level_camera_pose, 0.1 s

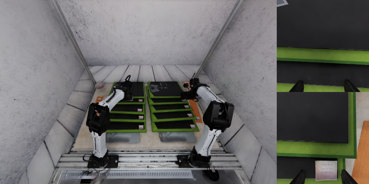R 427 699 529, -1 94 33, 100 0 4, 56. L -109 691 521, -5 90 43, 100 2 6, 56. Camera 801, 0 75 66, 100 1 0
R607675382499594533600500504056 L473673380495590543600502506056

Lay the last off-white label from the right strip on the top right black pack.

R608667378498591542600500503057 L455669387500584554600501500057
